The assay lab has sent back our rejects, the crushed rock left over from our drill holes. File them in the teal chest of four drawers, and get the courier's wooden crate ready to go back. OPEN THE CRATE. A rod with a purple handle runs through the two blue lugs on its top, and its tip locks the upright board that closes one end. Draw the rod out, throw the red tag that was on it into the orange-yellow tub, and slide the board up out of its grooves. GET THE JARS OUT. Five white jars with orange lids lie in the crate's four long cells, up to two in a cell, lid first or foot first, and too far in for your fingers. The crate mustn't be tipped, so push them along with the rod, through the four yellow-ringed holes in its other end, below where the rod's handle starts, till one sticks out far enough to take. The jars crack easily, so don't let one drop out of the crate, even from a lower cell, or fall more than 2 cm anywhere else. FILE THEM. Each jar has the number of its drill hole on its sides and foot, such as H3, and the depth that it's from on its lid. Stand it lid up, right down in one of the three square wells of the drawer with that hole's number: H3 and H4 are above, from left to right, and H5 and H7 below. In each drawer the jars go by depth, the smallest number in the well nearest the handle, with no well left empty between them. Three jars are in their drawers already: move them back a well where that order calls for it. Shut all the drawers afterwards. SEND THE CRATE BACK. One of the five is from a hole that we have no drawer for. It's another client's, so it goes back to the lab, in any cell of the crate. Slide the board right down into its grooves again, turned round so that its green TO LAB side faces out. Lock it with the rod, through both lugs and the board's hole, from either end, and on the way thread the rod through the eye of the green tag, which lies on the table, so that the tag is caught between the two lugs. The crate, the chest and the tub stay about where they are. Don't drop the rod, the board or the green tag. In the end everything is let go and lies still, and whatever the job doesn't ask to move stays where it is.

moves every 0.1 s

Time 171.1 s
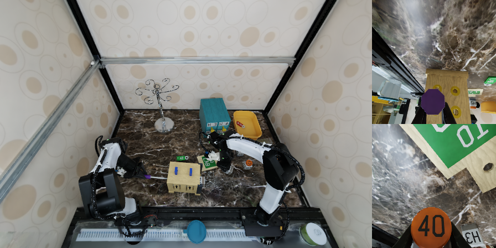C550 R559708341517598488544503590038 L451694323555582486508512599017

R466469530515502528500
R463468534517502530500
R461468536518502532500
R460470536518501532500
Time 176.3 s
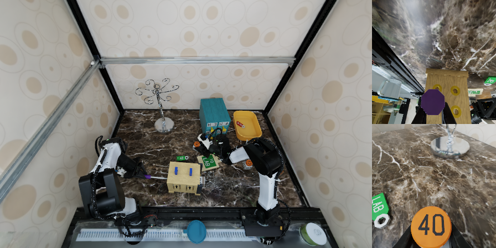C550 R518712380419540543548502588038 L451694323556582486508512599017

R500508501
R501513499499500499500
R502515498
R502512498
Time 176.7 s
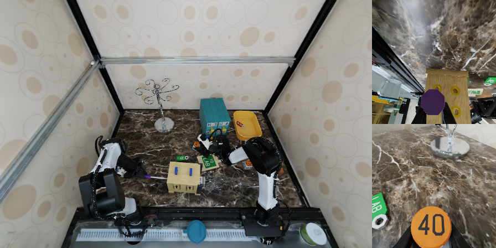C550 R518713380419539543548502588038 L451694323556582486508512599017

R502510498
R502509498498500499529
R502508498498500499529
R502509498498500499517
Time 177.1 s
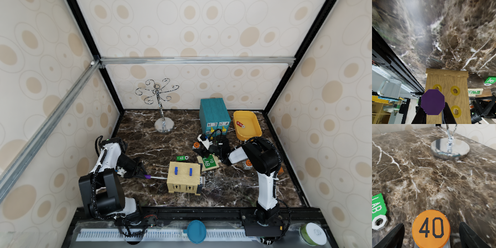C550 R518713380418538543547502588066 L451694323556582486508512599017

R502510498497501498500
R503508498498501498500
R502506498
R502505499
R502505499
R502505498
R502505499
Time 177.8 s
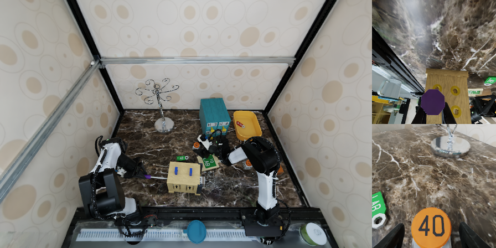C550 R518714380419539543548502588066 L451694323556582486508512599017

R502505498
R502504498
R501503499
hold
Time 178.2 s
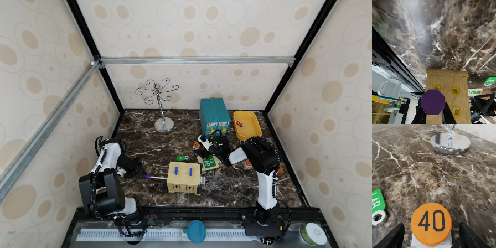C550 R519715379419541543548502588066 L451694323556582486508512599017

hold
hold
hold
R505495494497499499500
R511490487494498497500
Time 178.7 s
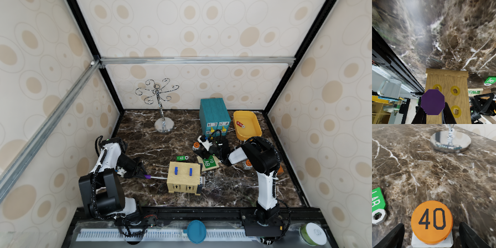C550 R519717378420543542548504588066 L451694323556582486508512599017

R516480484494498497500
R516465484496497498500
R517453481498496500500
R519452473496494499500
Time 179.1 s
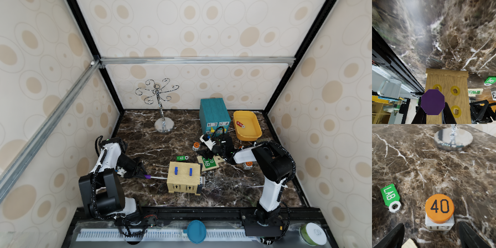C550 R524708374421547539547506588066 L451694323556582486508512599017

R519461463495493499500
R517469458494491498500
R517477455494491498500
R513486466494493499500
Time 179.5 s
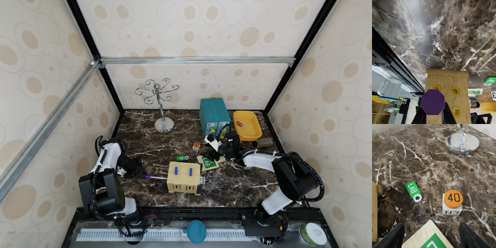C550 R528698363420550533541507591066 L451694323556582486508512599017

R514484466496493499500
R515481464497493500500
R517475458497492500500
R512478468499493501500
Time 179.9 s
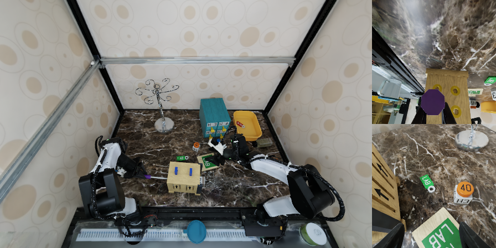C550 R533692354419552527537508593066 L451694323556582486508512599017

R508482466499492501500
R506489459498491499500
R506488451499489499500
R504487463500491500500
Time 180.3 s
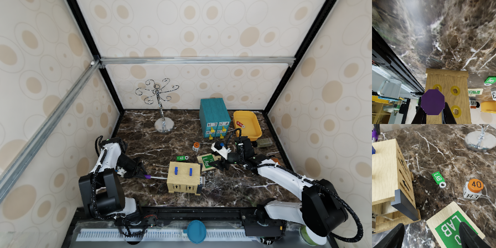C550 R535689344418553523531507595066 L451694323556582486508512599017

R503492461500490501500
R504499456499489500500
R504501450499487500500
R504497451503487501500
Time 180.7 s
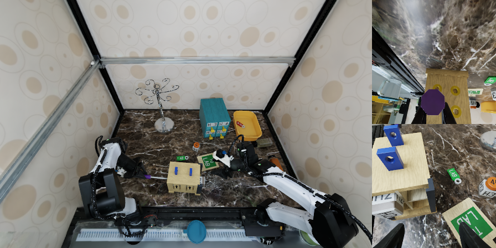C550 R537689332418554516523506597066 L451694323556582486508512599017

R504497457504488502500
R505499461504489502500
R503498471503491503500
R498501479501493503500
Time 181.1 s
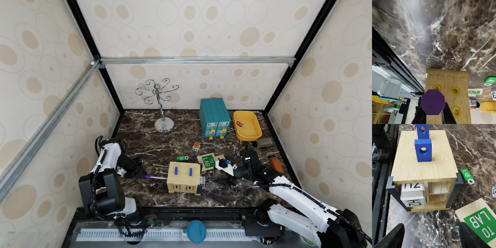C550 R538689323416554511514501599066 L451694323556582486508512599017

R494503484499494502500
R492504486499495503500
R492501491500497503500
R493500494500498504500
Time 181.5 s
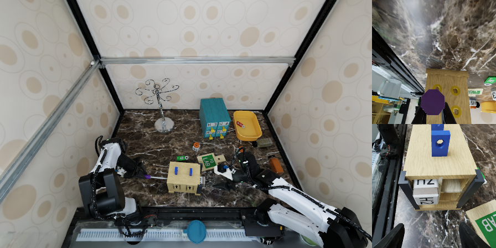C550 R536693318416554506509503600066 L451694323556582486508512599017

R493499496500499503500
R493499497500500503500
R493500497500500503500
R495498499501501503500
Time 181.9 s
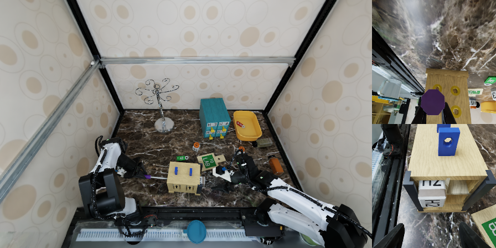C550 R535694317416554504507504600066 L451694323556582486508512599017

R497496501501501503500
R498494502501501503500
R498493502501501503500
R499494502501501503500
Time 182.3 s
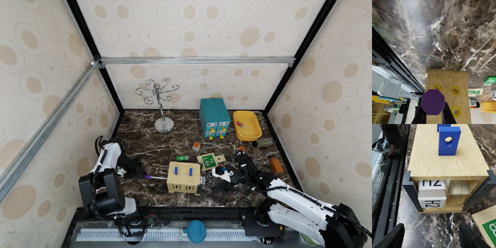C550 R534694317416554504507503600066 L451694323556582486508512599017

R499494501
R499495501
R500495500
R500496500
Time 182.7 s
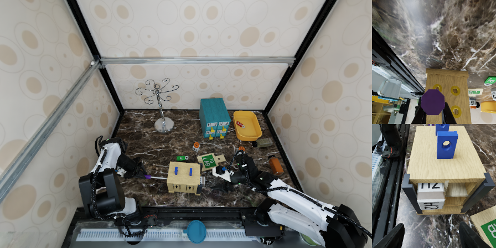C550 R534693317415552505508503600066 L451694323556582486508512599017

R500498500
hold
hold
hold
R492505499
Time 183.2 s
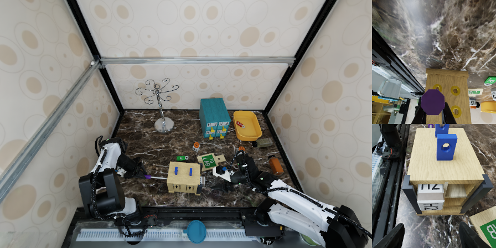C550 R534693317415552506508502600066 L451694323556582486508512599017

R487508500
R484510501
R485508505
R487504508502503500500
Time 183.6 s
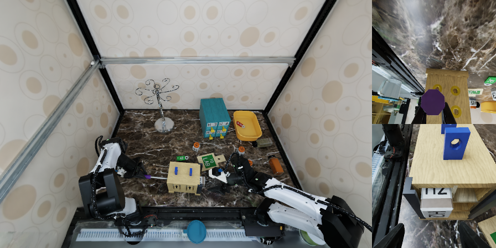C550 R530696316415552502505505600066 L451694323556582486508512599017

R489503508502503500500
R491503507502503500500
R492504506
R492505506
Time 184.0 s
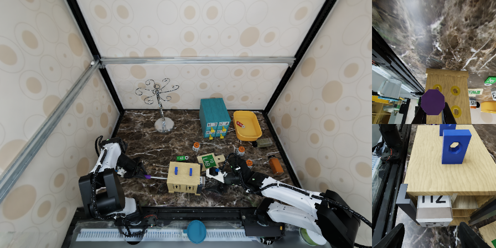C550 R527697317414552503506504600066 L451694323556582486508512599017

R492505505
R494504505
R496502505
R498501505
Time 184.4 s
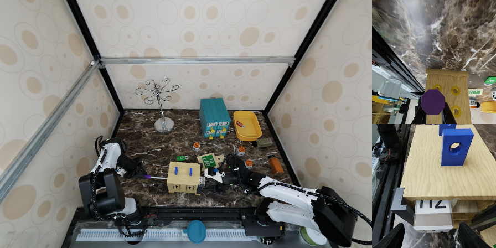C550 R525698317414551504506504600066 L451694323556582486508512599017

R499502504
R500502503501501499495
R500502503501501499495
R500502502501501499490
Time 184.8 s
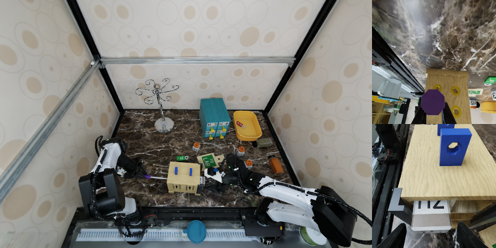C550 R525698318414552504507504600060 L451694323556582486508512599017

R500501502501501499490
R500501501501500499490
R500500500500500500490
R500500500500500500490
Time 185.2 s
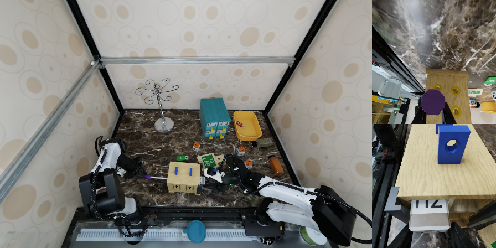C550 R525699318415552505508503600044 L451694323556582486508512599017

R500499500500500500490
R499499500500500500490
R499499500500500500490
R500499500500500500490
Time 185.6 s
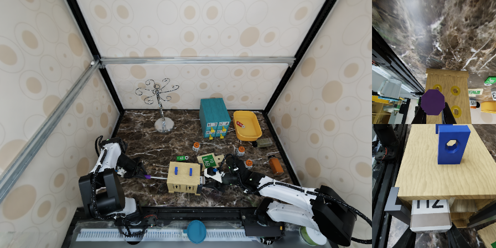C550 R525699318415552505508503600038 L451694323556582486508512599017

R500499500500500500495
R500499500500500500495
R499499500500500500495
R500499500500500500505
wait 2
R511502493497497499500
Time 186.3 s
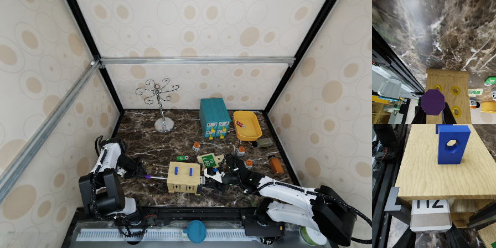C550 R525699318415552505508503600038 L451694323555582486508512599017

R523504486494494498500
R530503483494494499500
R533503483494494500500
R529500487498496502500
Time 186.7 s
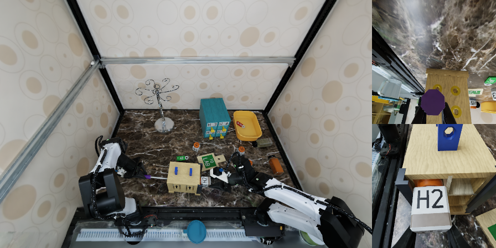C550 R533698317415553504508505600038 L451694323555582486508512599017

R526497494502498503500
R517497494502497503500
R508499493500496502500
R502495495501491507500
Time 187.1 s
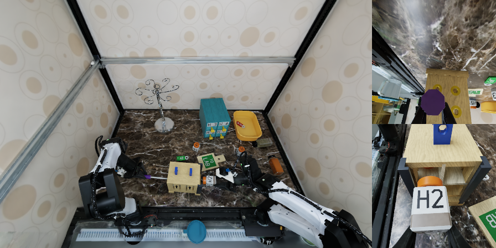C550 R539697317415552506509503600038 L451694323555582486508512599017

R501489500503488512500
R500482505506485516500
R497475506509482520500
R498476513509484519500
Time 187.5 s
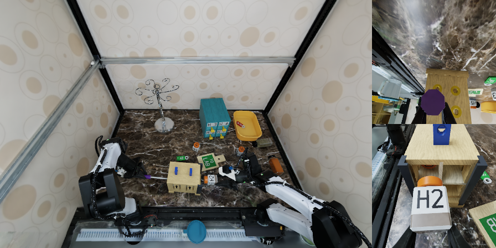C550 R540697320411545499501504600038 L451694323555582486508512599017

R501480518507488517500
R504486519505491514500
R504489514504492512500
R500493507502494509500
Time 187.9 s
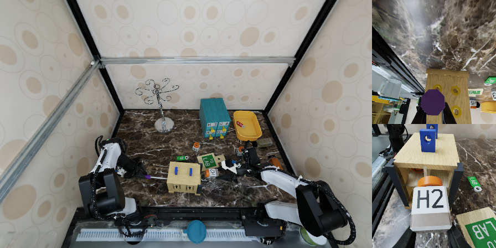C550 R541696327407537496496501600038 L451694323555582486508512599017

R498496502500495506500
R497498499499496504500
R496499501499497504500
R496499502499498503500
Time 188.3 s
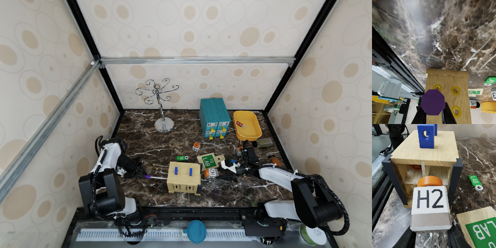C550 R541698328407537494495503600038 L451694323555582486508512599017

R496499503499499503500
R496500503
R497499502
R498499501
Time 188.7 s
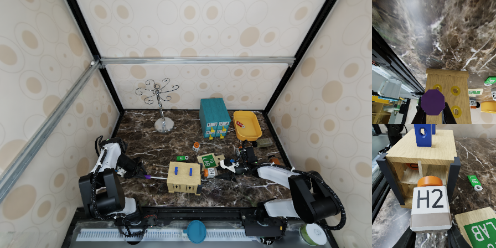C550 R540699329407537494495502600038 L451694323555582486508512599017

R498497500
R498497499
R499498498
R499498498
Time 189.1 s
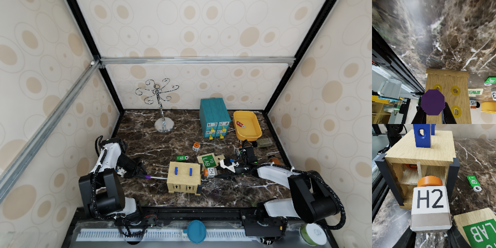C550 R540699330407537495495502600038 L451694323555582486508512599017

R499498498
R499497498
R499497498
R500497498
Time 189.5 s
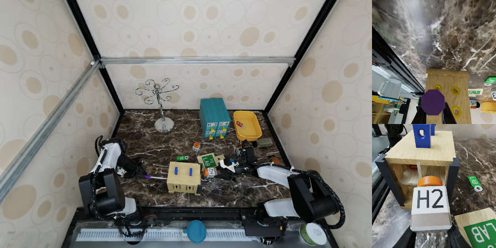C550 R540699329407536494495503600038 L451694323555582486508512599017

R500498498
hold
hold
hold
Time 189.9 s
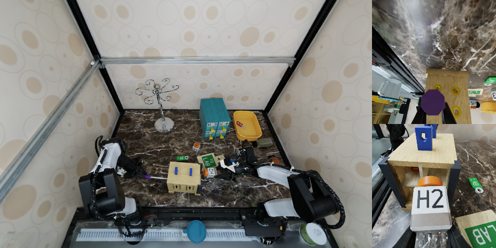C550 R540698329406535493494503600038 L451694323555582486508512599017

hold
hold
R496504503501502498500
R492507506502504496500
R493508507502505496500
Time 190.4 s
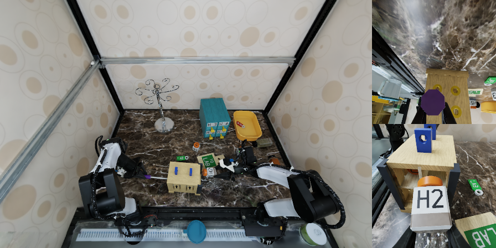C550 R538698329406535493494502600038 L451694323555582486508512599017

R493511506500506496500
R494512506499506496500
R494511505499505496500
R494507505499504497500
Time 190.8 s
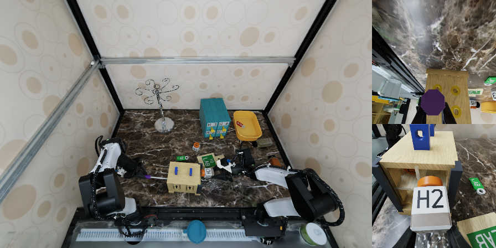C550 R536700329407536494496504600038 L451694323555582486508512599017

R494504505500503498500
R493502503499502499500
R492502503499501499500
R494501503
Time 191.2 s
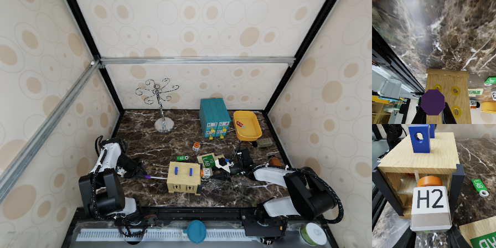C550 R534700329407535493495507600038 L451694323555582486508512599017

R496501504
R497501505
R497501505503502499500
R497501505503501499500
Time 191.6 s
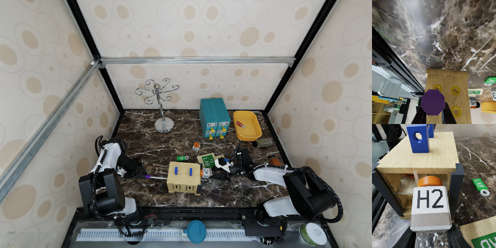C550 R534700329407535493495508600038 L451694323555582486508512599017

R498501505503501499500
R498501503
R499500503
R500500502
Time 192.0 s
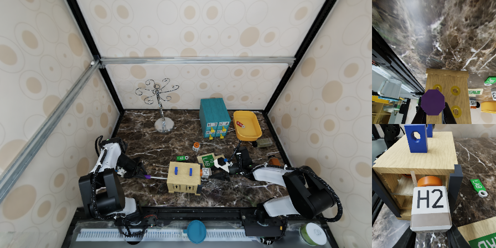C550 R533700330407536494496506600038 L451694323555582486508512599017

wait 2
R500501505
R499502509501501500500
R499501508
R500500506
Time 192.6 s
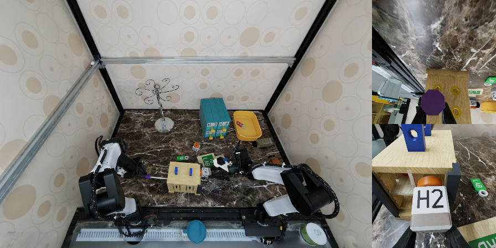C550 R533701330407536493495507600038 L451694323555582486508512599017

R502503504500506494500
R504508503497510487500
R503506502497513484500
R504505502497515483500
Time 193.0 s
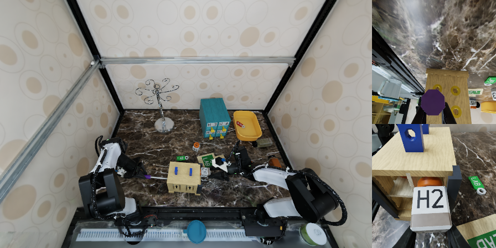C550 R532700330409542498500506600038 L451694323555582486508512599017

R504503503497515483500
R504500504497515484500
R505500503497514485500
R506500502498514485500
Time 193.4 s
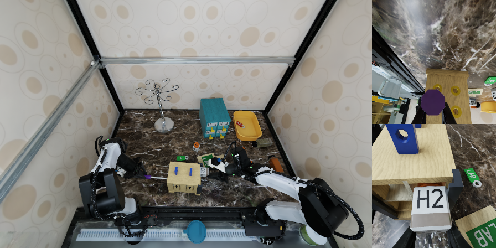C550 R531699329416553506511505599038 L451694323555582486508512599017

R502493500499512489500
R497487498501509492500
R498489500501506496500
R500491503501505498500
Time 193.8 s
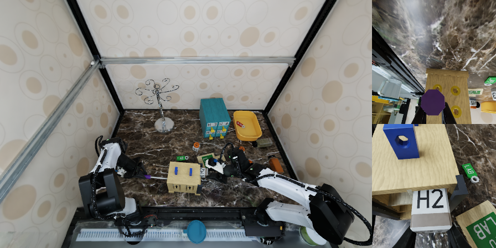C550 R530697328421560511517504598038 L451694323555582486508512599017

R497492506502503502500
R493490508503502503500
R492489509504501504500
R493492508504501503500
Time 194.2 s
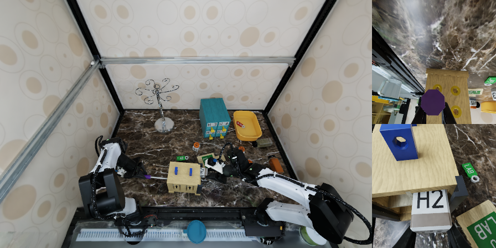C550 R530697328421561511518505598038 L451694323555582486508512599017

R495496506503501503500
R496498504502501502500
R498501502
R499504501501500501500
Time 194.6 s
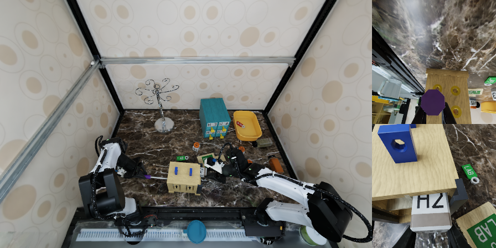C550 R529697328421560512518505598038 L451694323555582486508512599017

R500504501
R500504500
R500503500
R500502500
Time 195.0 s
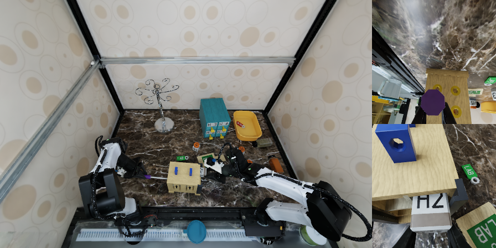C550 R528698329421560512518505598038 L451694323555582486508512599017

R501502500
R501503500
R501502500
R501502500
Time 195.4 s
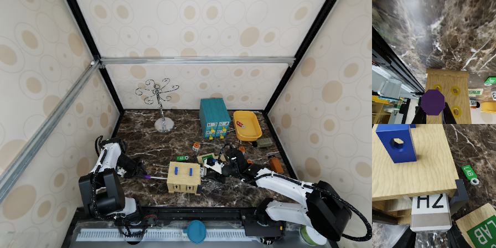C550 R528698329420559512518504598038 L451694323555582486508512599017

R501502500
R501502500
R501502499
R501501499
R502502499
R501501500
R501501499
R501501499
R501501500
R501501499
R501501500
R501501499
R501501499
R501501499
hold
R501501499
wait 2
R498501500499498503500
R495502501500495506500
